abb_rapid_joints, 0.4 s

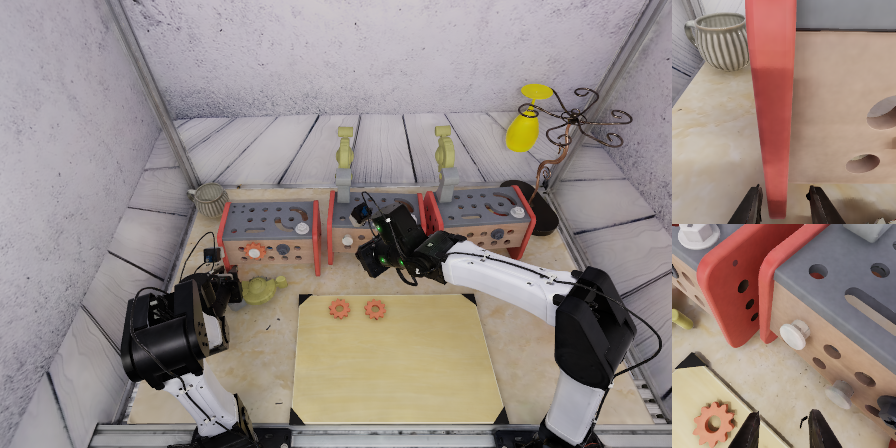R joints 45 107 83 -22 2 4, 375 49 157, 54 45 -71, 63 -78 -2, 30. L joints 22 101 21 56 18 6, 385 395 63, 94 1 -35, 2 -100 1, 28. Camera -125 94 848, 65 2 -76, 1 -100 -2
T_ROB_R: MoveAbsJ [45.1,106.8,82.6,-21.7,2.0,4.5], vmax, fine, tool0;
T_ROB_R: g_MoveTo 30.0;
T_ROB_L: MoveAbsJ [21.6,100.5,21.2,56.4,17.8,6.3], vmax, fine, tool0;
T_ROB_L: g_MoveTo 28.2;

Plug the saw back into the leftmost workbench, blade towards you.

T_ROB_R: g_MoveTo 30.4;
T_ROB_L: MoveAbsJ [31.7,84.7,31.0,23.8,26.2,14.4], vmax, fine, tool0;
T_ROB_L: g_MoveTo 27.7;
